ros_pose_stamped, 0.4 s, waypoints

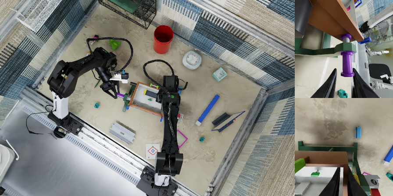R 385 -109 129, 20 6 -98, 24 -97 -1, 17. L 266 127 100, -43 -78 -45, -61 -12 78, 37. Camera 163 -126 1189, 16 9 -98, 53 -85 0
right_pose: {position: {x: 0.3855, y: -0.1094, z: 0.1286}, orientation: {x: -0.987, y: -0.117, z: -0.106, w: 0.017}}
right_gripper: {position: 0.0168}
left_pose: {position: {x: 0.2657, y: 0.1273, z: 0.1004}, orientation: {x: 0.747, y: -0.410, z: -0.001, w: 0.523}}
left_gripper: {position: 0.0366}

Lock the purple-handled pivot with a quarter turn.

right_pose: {position: {x: 0.3853, y: -0.1095, z: 0.1287}, orientation: {x: -0.987, y: -0.120, z: -0.107, w: 0.017}}
right_gripper: {position: 0.0155}
left_pose: {position: {x: 0.2732, y: 0.1219, z: 0.1089}, orientation: {x: 0.742, y: -0.406, z: 0.022, w: 0.533}}
left_gripper: {position: 0.0374}
